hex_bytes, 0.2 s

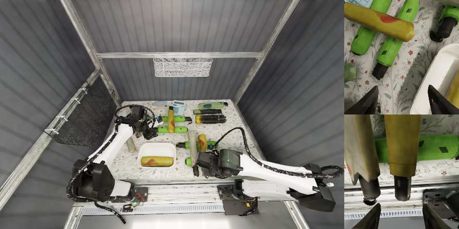R 194 663 147, 1 99 14, 100 0 -5, 57. L -124 632 379, 44 84 32, 44 10 -89, 64. Camera 795, -1 77 63, 100 1 0

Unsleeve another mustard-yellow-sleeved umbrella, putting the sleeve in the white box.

7FF8057FF8008037F65CF7FC7F88037F97FB7F746F
